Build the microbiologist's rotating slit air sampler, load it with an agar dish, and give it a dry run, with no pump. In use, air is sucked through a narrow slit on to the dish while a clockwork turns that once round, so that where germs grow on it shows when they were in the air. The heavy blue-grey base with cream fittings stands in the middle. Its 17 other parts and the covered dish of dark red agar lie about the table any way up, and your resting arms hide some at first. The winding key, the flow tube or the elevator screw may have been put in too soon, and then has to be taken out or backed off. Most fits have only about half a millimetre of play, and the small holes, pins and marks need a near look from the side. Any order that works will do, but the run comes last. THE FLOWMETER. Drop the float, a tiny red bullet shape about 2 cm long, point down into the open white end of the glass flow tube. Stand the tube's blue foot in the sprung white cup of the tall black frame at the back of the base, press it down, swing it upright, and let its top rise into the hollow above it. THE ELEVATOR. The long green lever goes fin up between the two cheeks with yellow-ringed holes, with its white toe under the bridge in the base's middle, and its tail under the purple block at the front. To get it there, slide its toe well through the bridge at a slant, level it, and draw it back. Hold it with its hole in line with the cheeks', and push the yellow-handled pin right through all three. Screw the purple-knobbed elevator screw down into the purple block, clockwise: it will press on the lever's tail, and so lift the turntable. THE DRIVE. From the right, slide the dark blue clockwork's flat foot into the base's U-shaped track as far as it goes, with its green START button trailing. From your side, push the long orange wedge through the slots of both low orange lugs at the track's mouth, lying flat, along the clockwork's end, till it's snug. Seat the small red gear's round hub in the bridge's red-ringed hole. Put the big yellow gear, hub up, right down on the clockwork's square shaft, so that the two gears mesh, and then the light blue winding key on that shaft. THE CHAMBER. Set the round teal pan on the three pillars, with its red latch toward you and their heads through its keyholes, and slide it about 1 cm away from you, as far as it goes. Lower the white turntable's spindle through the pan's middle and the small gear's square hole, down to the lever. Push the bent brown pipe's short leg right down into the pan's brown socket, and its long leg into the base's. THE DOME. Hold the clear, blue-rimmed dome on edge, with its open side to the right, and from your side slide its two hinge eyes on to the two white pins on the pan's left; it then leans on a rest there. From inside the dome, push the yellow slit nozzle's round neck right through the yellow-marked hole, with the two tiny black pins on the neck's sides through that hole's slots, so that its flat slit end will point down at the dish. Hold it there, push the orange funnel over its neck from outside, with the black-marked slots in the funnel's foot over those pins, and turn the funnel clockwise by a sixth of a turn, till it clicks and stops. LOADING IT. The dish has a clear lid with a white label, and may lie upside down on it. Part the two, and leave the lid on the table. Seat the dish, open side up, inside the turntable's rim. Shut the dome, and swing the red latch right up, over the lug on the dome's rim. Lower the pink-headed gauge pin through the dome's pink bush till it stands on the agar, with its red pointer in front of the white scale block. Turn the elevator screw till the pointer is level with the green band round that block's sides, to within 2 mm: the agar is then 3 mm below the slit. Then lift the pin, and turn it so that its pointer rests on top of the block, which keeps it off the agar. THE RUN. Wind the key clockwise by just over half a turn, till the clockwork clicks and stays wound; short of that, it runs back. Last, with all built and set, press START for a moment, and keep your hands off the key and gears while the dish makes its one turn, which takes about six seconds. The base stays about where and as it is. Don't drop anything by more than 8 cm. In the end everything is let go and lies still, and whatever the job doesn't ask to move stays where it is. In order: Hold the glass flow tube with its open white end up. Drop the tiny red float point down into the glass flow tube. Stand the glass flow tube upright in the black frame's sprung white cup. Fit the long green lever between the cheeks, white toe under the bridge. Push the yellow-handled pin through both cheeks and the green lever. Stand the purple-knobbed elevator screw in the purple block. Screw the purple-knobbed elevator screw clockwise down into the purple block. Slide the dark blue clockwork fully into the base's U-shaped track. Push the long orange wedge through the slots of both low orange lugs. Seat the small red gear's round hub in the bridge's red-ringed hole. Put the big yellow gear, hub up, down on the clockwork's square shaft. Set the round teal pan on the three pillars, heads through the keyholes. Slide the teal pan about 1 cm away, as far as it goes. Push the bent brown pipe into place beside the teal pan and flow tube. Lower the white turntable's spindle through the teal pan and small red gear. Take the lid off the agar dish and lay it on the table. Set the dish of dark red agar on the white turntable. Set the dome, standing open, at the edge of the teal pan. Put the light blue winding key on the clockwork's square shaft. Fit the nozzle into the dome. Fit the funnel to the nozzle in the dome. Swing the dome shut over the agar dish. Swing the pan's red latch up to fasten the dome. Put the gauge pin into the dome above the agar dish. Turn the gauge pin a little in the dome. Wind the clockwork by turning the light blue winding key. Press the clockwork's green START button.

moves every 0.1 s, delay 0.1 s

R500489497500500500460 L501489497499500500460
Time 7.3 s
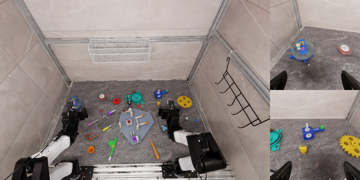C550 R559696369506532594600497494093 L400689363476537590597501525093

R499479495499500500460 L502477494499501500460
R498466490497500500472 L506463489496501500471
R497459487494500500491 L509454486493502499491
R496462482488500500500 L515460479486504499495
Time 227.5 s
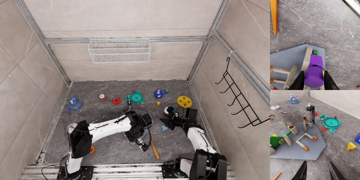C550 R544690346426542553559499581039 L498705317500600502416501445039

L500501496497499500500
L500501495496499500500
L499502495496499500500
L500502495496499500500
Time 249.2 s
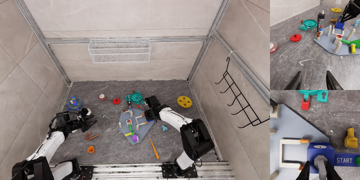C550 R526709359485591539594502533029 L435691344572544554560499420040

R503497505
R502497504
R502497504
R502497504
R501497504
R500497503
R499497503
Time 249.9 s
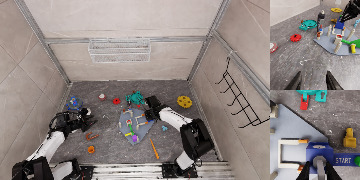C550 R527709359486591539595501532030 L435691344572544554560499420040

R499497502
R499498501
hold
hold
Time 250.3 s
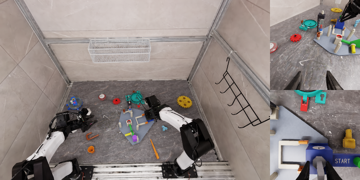C550 R527709360486591540595501532030 L435691344572544554560499420040

hold
R500493498
R501488496
R503480492
R505474488499501500500
R507464482498485493500
R509460476495469485500
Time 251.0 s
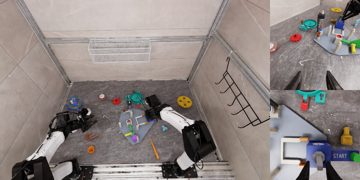C550 R527705358486591539595500533030 L435691344572544554560499420040

R508471480493458481500
R506486484491453479500
R504499487489451480500
R504508490487450480500
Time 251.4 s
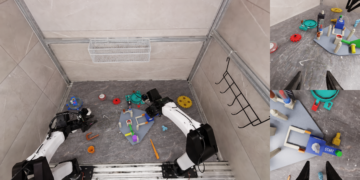C550 R528693357488593534577487563030 L435691344572544554560499420040

R503510490487449482500
R501507491487448484500
R499505492487451488536
R498505494487454490536
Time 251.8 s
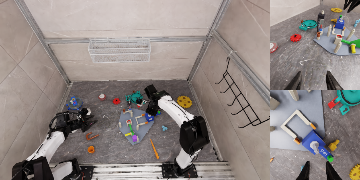C550 R527694359494598521537483591039 L435691344572544554560499420040

R499507492487457492518
R500508490487459493500
R499510491488462495500
R498511495490465497500
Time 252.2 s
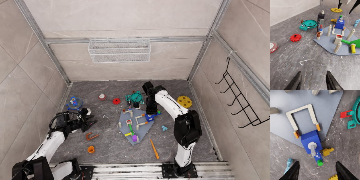C550 R526695361497599512497488599065 L435691344572544554560499420040

R497518498492473498500
R496525500493480500500
R498528493492487500500
R501529488491492500500
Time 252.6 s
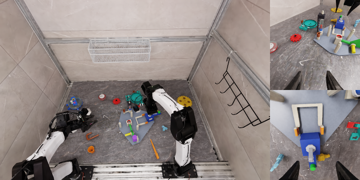C550 R525700363498600507473493596065 L435691344572544554560499420040

R502522486492496500500
R502516486493497500500
R501511488494498501500
R501510488494498501500
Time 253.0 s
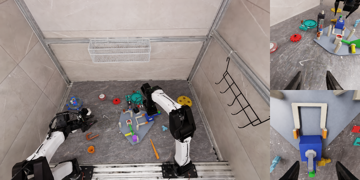C550 R525704362499600505469495595065 L435691344572544554560499420040

R501509488494498501500
R502509487493498501500
R502507489494499500500
R502505492495499500500
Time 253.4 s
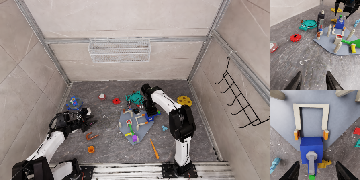C550 R525705361498600504468496595065 L435691344572544554560499420040

R501504493496500500500
R501503495
R501501497
hold
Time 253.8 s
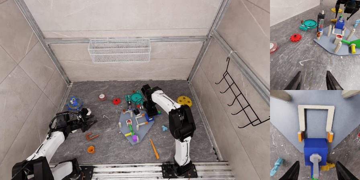C550 R525706360497600500468499595065 L435691344572544554560499420040

hold
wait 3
R501506501
R501512500
R501512500
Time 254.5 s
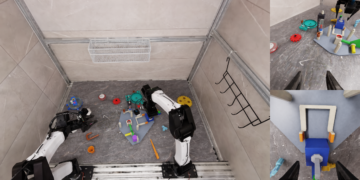C550 R526707359498600499468500595065 L435691344572544554560499420040

R500512503
R498510505503499500500
R498511505
R498511505
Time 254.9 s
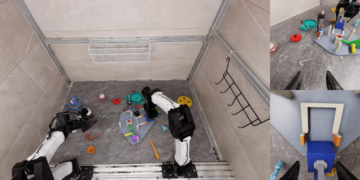C550 R526711358499600498468502595065 L435691344572544554560499420040

R498509505
R498508505
R498508505
R498508505
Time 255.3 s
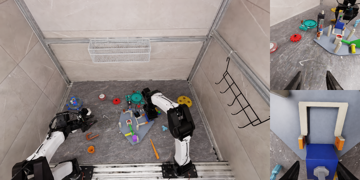C550 R526713358499600498468502595065 L435691344572544554560499420040

R498506505
R498503504
R498501504
R499501504
